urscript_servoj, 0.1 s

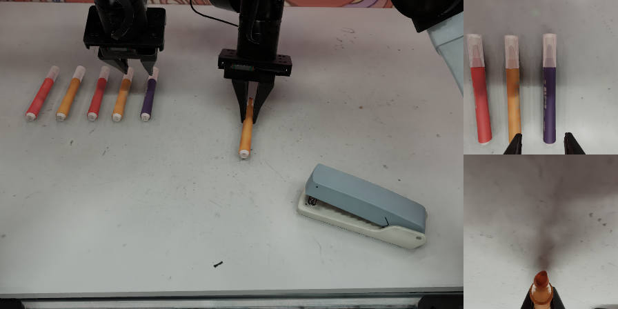R joints 34 138 116 -81 -14 40, 315 -39 29, -33 7 -94, -13 -99 -3, 14. L joints -29 106 77 -43 -10 -27, 370 131 75, 33 2 -94, 0 -100 -2, 32. Camera -142 9 411, 70 -4 -71, -2 -100 3
servoj([0.5970, 2.4121, 2.0178, -1.4197, -0.2413, 0.6923]) # right
rq_move(215) # right
servoj([-0.5030, 1.8573, 1.3359, -0.7533, -0.1781, -0.4713]) # left
rq_move(165) # left

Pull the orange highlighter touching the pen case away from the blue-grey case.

servoj([0.5811, 2.4438, 2.0721, -1.4535, -0.2985, 0.8790]) # right
rq_move(255) # right
servoj([-0.5074, 1.8620, 1.3361, -0.7517, -0.1784, -0.4749]) # left
rq_move(163) # left
